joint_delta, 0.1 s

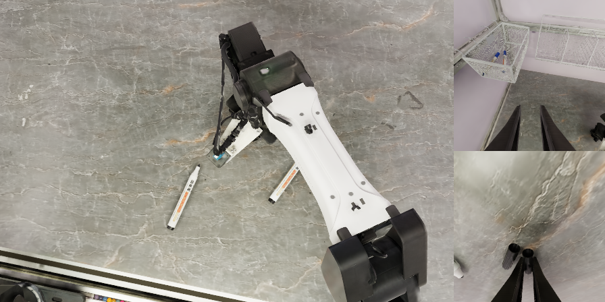R joints 35 144 123 -69 1 -114, 395 -22 13, 1 -1 -100, 51 86 0, 13. L joints 11 82 102 -51 2 -1, 397 381 406, 84 14 -52, 18 -98 3, 28. Camera 233 9 748, 13 2 -99, 20 -98 1

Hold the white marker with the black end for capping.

R501531498497498502487 L471470440482509477501
